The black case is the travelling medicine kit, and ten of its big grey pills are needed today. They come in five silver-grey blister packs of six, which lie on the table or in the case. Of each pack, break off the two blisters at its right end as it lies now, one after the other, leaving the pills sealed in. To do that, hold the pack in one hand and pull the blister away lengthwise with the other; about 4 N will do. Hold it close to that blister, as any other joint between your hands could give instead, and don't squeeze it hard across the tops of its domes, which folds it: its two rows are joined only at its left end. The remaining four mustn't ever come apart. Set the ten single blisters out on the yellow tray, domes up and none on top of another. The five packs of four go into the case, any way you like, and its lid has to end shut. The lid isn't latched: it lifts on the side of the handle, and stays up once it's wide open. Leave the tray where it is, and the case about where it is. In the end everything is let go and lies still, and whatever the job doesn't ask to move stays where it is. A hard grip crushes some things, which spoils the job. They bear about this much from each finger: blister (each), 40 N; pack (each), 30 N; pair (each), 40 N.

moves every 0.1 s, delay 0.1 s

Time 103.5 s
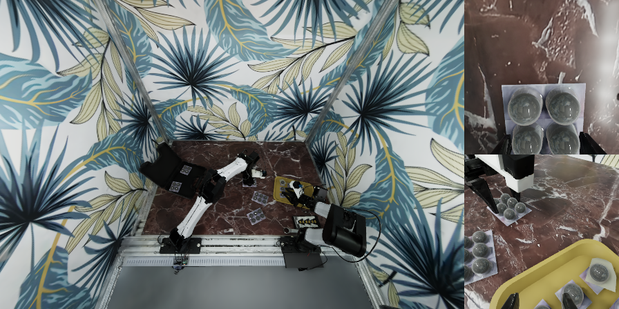C551 R579709346436543564571502571034 L532721369526597498500498400053

L500500500500500500494
L500500500500500500494
L500500500500500500494
L500499500500500500495
L500499500500500500495
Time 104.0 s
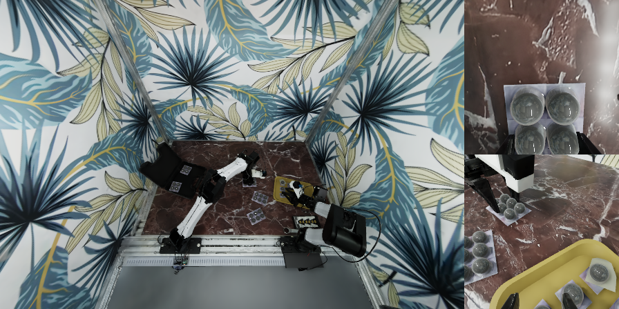C551 R579709346436543564571502571034 L532721369526597498500498400050

L500499500500500500507
hold
L498489499500499500500
L497478498500498500500
L490468493500493500500
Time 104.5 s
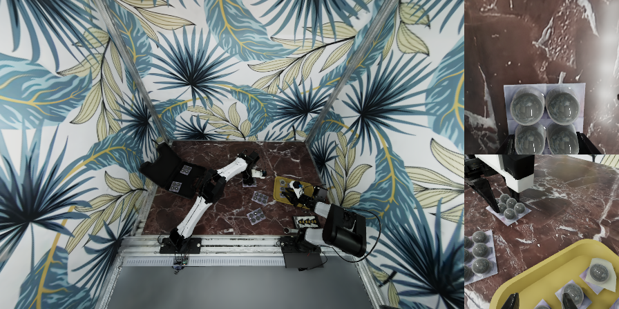C551 R579709346436543564571502571034 L532721368526597498500498400050

L482458488501488500500
R485499502501498502500 L475456484502485499500
R470498503502495504500 L474453486504483497500
R458499504503493505500 L478455491506482495500
R456499505503494506500 L480464493507482495500
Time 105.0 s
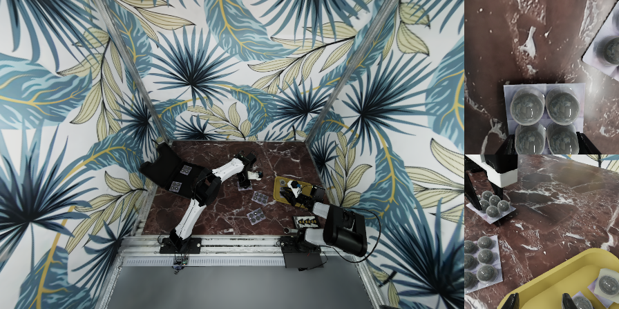C551 R571708346430540560566502575034 L522714359521598497515494401050

R459496509504496506500 L477472493506481495500
R461493511505498505500 L475477492506481496500
R460491513507498506500 L484478499506485495500
R460490513507498506500 L495477507507490494500
R460490513507498506500 L503478511507495494500
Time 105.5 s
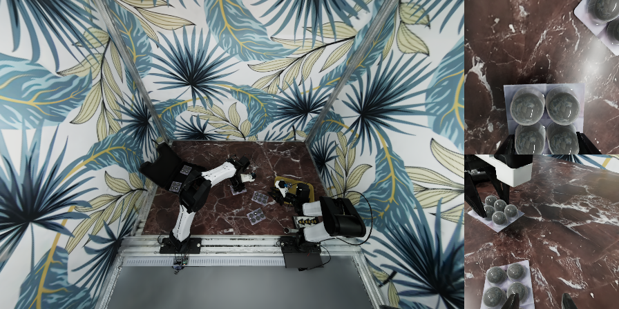C551 R553710347421534551556506583034 L513711354520598502532495406050

R460487513509498507500 L503481510506497495500
R459485514509498507500 L501481507505498496500
R462484516510499507500 L501481507505498496500
R473482515509501506500 L501483506505498496500
R478484513508502506500 L501487504504499497500
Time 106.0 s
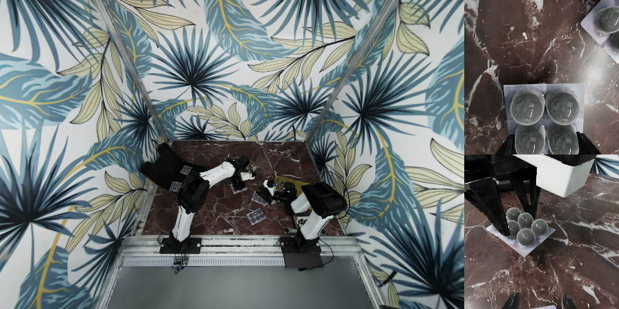C551 R537709349415526545547505588034 L514708356523597506535498406050

R481487510506501505500 L501495502
R479490508505500505500
R482491507504500504500 L499504499
R485493506504501504500 L499504499
R488493505503501503500 L500504499
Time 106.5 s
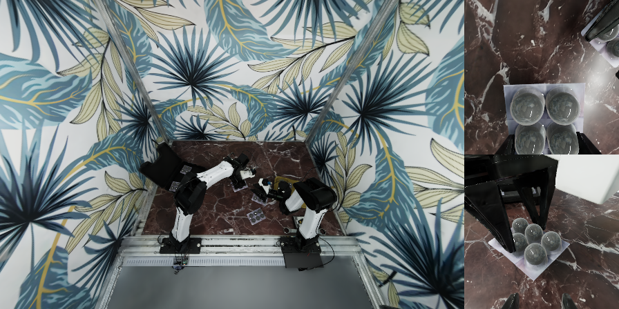C551 R529707351412521543545503589034 L514706356524597508535499406050

R489494505503501503500 L500502500
R490493504503501503500
R489495504503501502500
R490496503502501502500
R493495503502501502500
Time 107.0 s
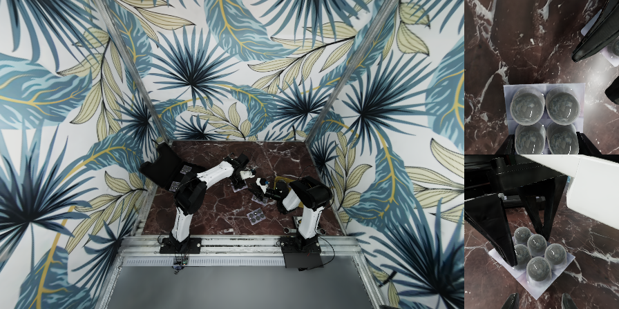C551 R526707352411519542543502590034 L514706356524597508535499406050

R496496503501502502500
R498496502
R498497502
R498497502
R498497502
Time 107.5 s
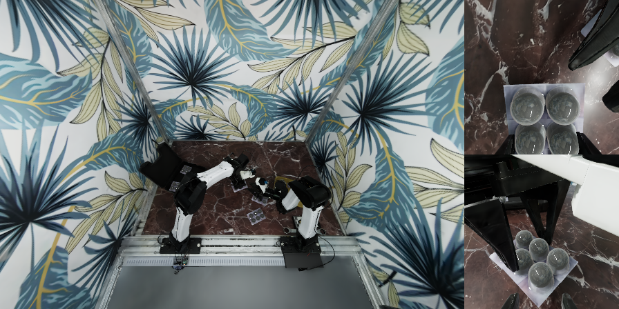C551 R525707352411518542543503590034 L514706356524597508535499406050

R498497502
R499498501
hold
hold
hold
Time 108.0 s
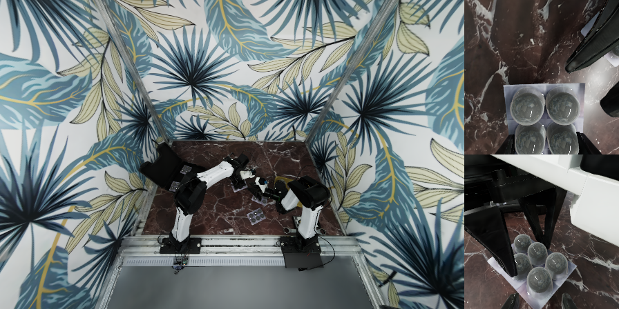C551 R525706352412517544545502590034 L514706356524597508535499406050

hold
hold
hold
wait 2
R495500501
R491500503
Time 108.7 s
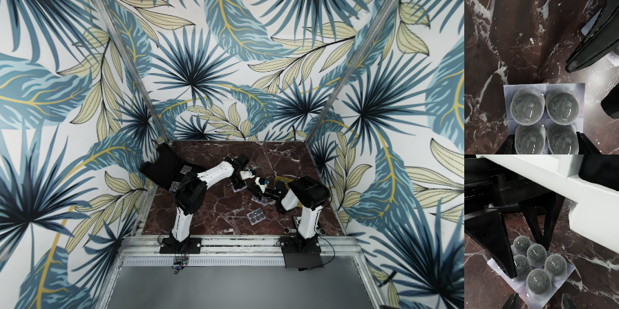C551 R524706352411516543544502590034 L514707356524597508535499406050

R491500504
R492502505
R494504505
R493505506
R493505506
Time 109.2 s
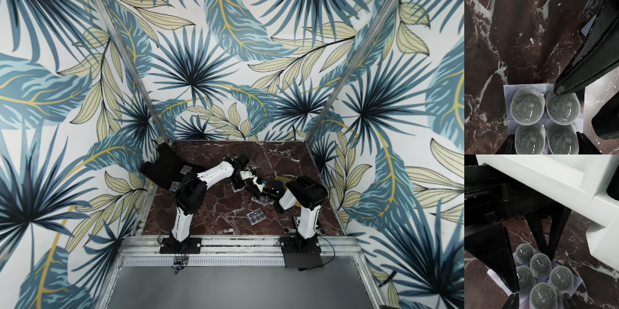C551 R521705353411515543543501590034 L514707356524597508535499406050

R494506506
R494507506
R496507504
R498505503
R500503502
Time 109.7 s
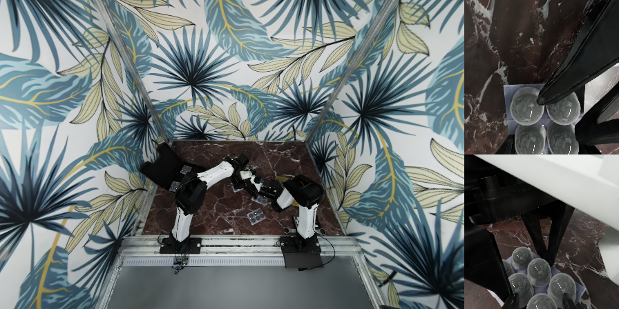C551 R518707355411516543544501590034 L514707356524597508535499406050

R500502502
R500502502
R500502501
R500502501
hold
hold
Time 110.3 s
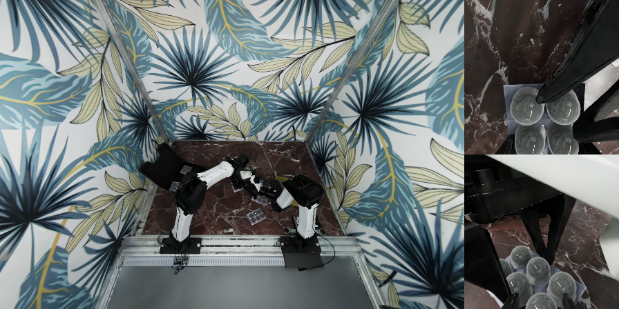C551 R518707355411517543544502590034 L514706356524597508535499406050

hold
hold
hold
hold
R500499500501500500495
R500499500501500500495
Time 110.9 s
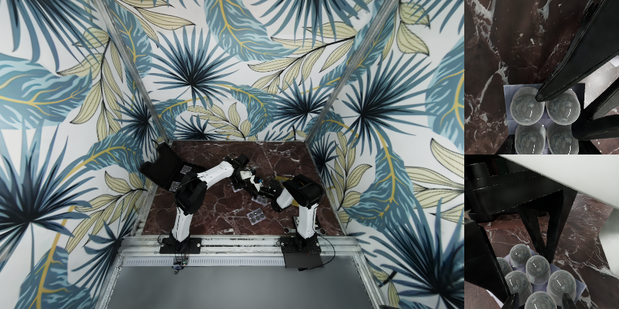C551 R518707355412517543544502590033 L514706356524597508535499406050

R500499500501500500494
R500499500501500500494
R500499500501500500494
R500499500501500500494
R500499500501500500494
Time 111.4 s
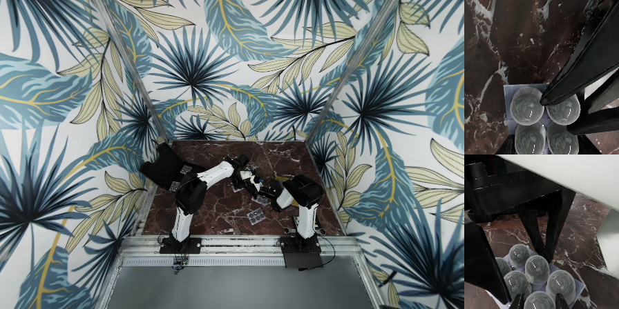C551 R519707355412517544545502589023 L514706356524597508535499406050

R500499500501499500494
R500499499501499500495
R500499500501500500495
R500499500501500500507
hold
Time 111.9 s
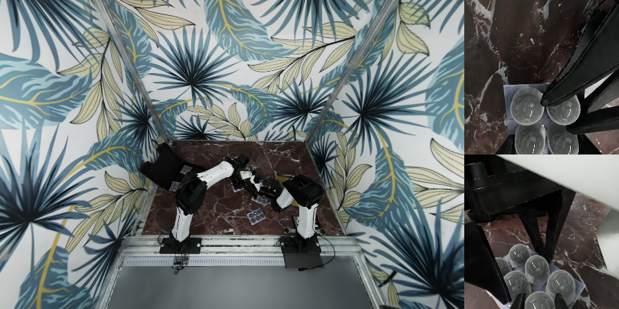C551 R519707355412517544545502589023 L514706356524597508535499406050

R502499501
R504499502
R506499502
R508499503
R509499503
R512499504
R515500505
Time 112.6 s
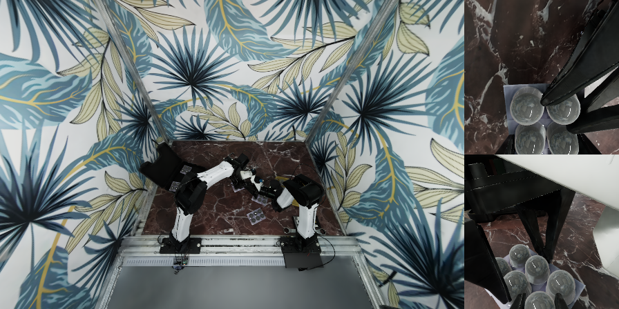C551 R519707356411517543544502590023 L515706357526596508535499406050

R518500506 L498501499
R530501507499502499500 L496501499499507502500
R541502509499504497500 L495502499499515503500
R551503507498508496500 L493502498498519503500
R549500499497507496500 L498503496499521501500
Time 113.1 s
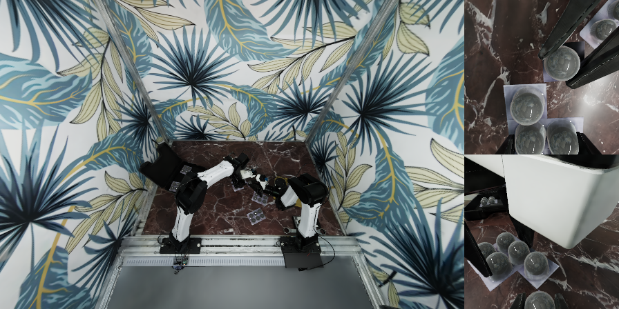C551 R532708360414518549550502587023 L513706358524597506527500404050

R544500492496505496500 L503502495499521499500
R544502490495506496500 L505501495499521498500
R544504490494506495500 L506500496499521498500
R543506488493507495500 L506500497498520497500
R531506489494504496500 L505500496498516497500
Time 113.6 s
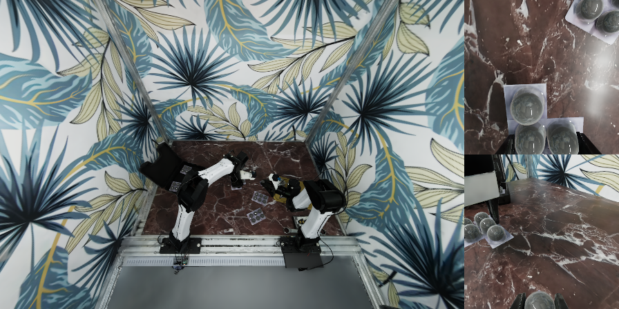C551 R552706360424524560562501578023 L513706358524597501503500400050

R531508488493504497500 L505501495498516497500
R534510487492504497500 L505501494498517498500
R542508487492507497500 L506501495498519498500
R530506487494504498500 L506500495498515497500
R528508486493503498500 L504501494497515497500
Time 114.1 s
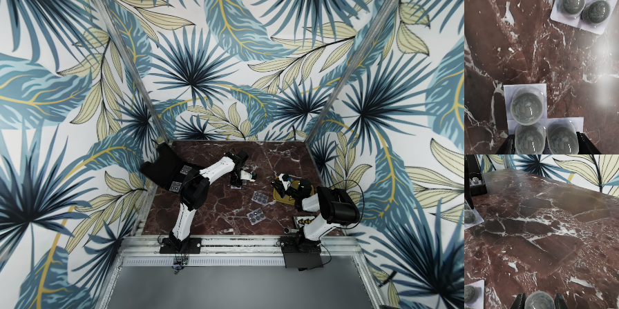C551 R566706360432529568571499571023 L513706358523597497487500401050

R531510485492504498500 L504501494497516497500
R540508486492506498500 L505501495497518497500
R529505488494504499500 L505501494498515497500
R527505489494503499500 L504501493497516498500
R529505489494504499500 L504501493497517498500
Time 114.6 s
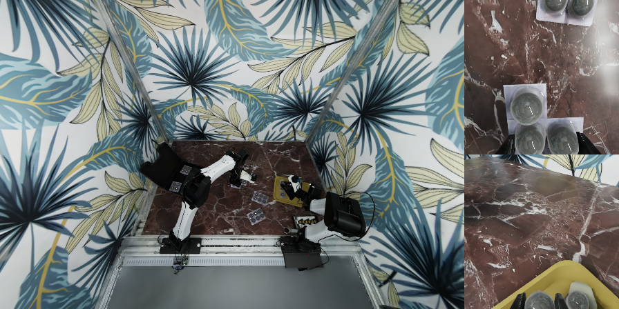C551 R582709357442538572578500562023 L513706358522597493470500405050

R535503490494505499500 L505501494497518498500
R524501491496503500500 L504502493497515497500
R514508490496500501500 L503502492496516498500
R509513490497500502500 L503501492496518498500
R510514492497500502500 L504501493496518497500
